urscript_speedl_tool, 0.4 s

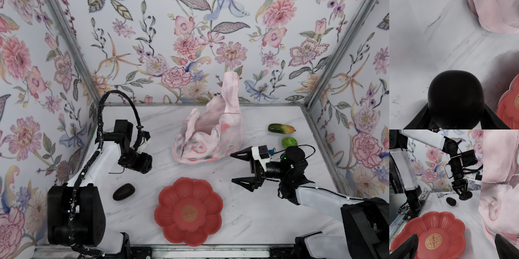R 136 653 371, -100 0 8, 8 2 100, 94. L -202 758 438, 24 95 22, 92 -15 -35, 56. Camera 868, 0 77 64, 100 0 0

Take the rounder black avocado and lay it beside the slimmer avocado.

speedl(in_tool([0.000, 0.000, 0.000, 0.00, 0.00, 0.00]), a=5) # right
rq_move(1) # right
speedl(in_tool([0.006, -0.055, 0.012, 0.26, -0.33, -0.25]), a=5) # left
rq_move(123) # left
